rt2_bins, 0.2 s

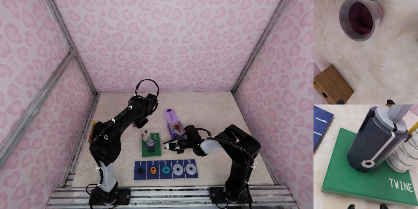R 256 9 48, 9 91 -41, 89 11 44, 25. L 360 197 151, 22 41 -88, -57 -68 -46, 44. Camera -115 61 884, 64 0 -77, -1 -100 -1

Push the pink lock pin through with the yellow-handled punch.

0 124 129 122 127 128 129 188 130 144 127 136 141 119 135
